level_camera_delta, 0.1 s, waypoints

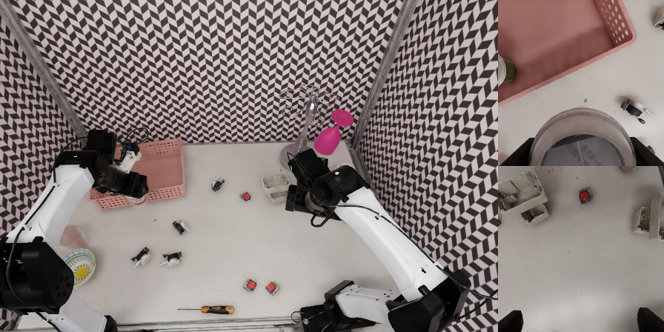R 172 649 410, 9 90 42, 98 0 -22, 94. L -346 679 491, 10 91 39, 98 -1 -22, 70. Camera 874, 0 76 65, 100 0 0

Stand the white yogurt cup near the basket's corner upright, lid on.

R500501500498499500500 L500580510502498502494
